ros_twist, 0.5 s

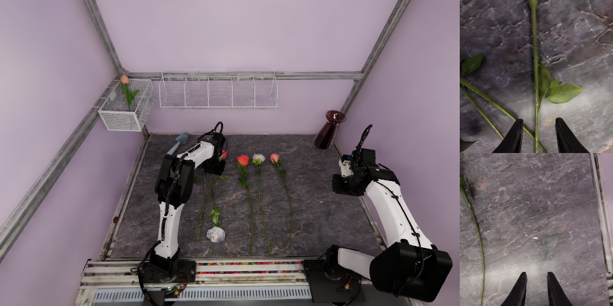R 260 -362 173, 40 -8 -91, -18 -98 1, 24. L 425 143 49, 16 -4 -99, -26 -96 0, 35. Camera -154 86 866, 66 -2 -75, -1 -100 1

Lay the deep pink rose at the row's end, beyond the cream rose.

right_twist: {linear: {x: 0.000, y: 0.000, z: 0.000}, angular: {x: 0.00, y: 0.00, z: 0.00}}
right_gripper: {position: 0.024}
left_twist: {linear: {x: 0.000, y: 0.002, z: -0.042}, angular: {x: 0.00, y: 0.00, z: -0.02}}
left_gripper: {position: 0.024}
